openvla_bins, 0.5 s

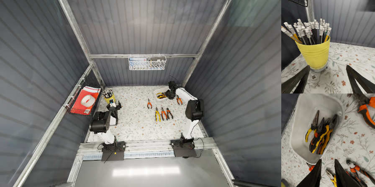R 311 39 966, -2 33 94, 71 67 -21, 29. L -288 100 915, -25 -63 73, 96 -22 14, 89. Camera 884, 0 -64 -77

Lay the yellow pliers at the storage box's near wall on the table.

120 111 146 122 154 149 87 128 128 128 128 128 128 255
